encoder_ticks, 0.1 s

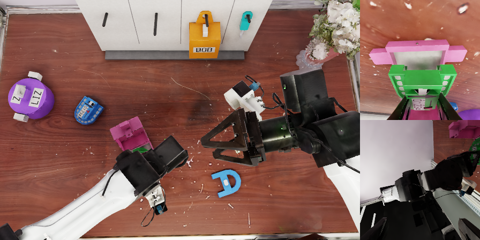R joints 18 85 83 -64 -71 35, 242 -68 313, -14 95 -29, -14 -31 -94, 90. L joints -50 98 67 -55 -16 107, 236 94 69, 24 13 -96, -40 92 2, 34. Camera 159 2 859, 24 -1 -97, -2 -100 1
2254,3012,2988,1323,1241,2448,90,1476,3166,2814,1420,1864,3261,34

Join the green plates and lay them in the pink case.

2254,3012,2988,1323,1241,2448,90,1473,3167,2808,1438,1860,3252,0
